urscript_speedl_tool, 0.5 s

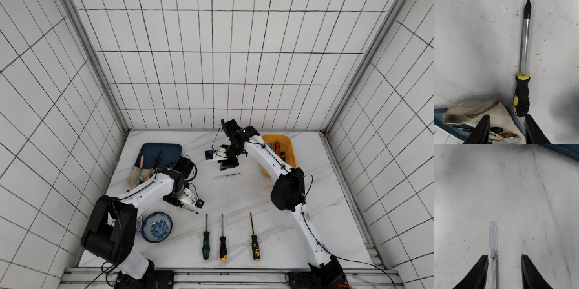R 19 798 559, -45 89 3, -20 -13 97, 38. L -165 827 418, -11 96 24, -43 17 -89, 39. Camera 891, 0 76 65, 100 0 0

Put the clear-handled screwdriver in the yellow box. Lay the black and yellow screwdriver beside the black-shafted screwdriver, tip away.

speedl(in_tool([-0.008, -0.003, 0.021, 0.03, -0.01, -0.01]), a=5) # right
rq_move(152) # right
speedl(in_tool([0.000, 0.000, 0.000, 0.00, 0.00, 0.00]), a=5) # left
rq_move(145) # left
